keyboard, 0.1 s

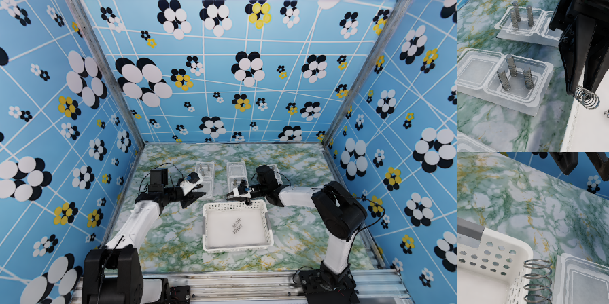R 11 747 397, -95 28 -9, -19 -34 92, 15. L -103 688 396, 79 45 41, 42 9 -91, 35. Camera 878, 1 75 66, 100 -1 0

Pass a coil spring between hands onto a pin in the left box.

R> a1 r1 w6 k1 e1 j2 x15 L> d7 r1 w2
